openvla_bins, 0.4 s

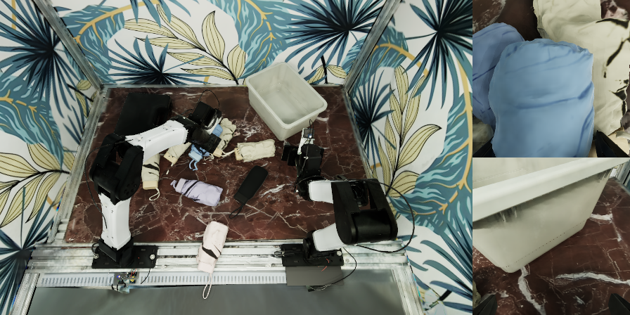R 242 -44 937, 10 -58 81, 99 9 -5, 94. L -114 -68 979, 13 7 99, 84 52 -15, 77. Camera 881, 1 -47 -88

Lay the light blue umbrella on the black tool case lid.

128 128 128 128 128 128 255 128 128 128 128 128 128 206
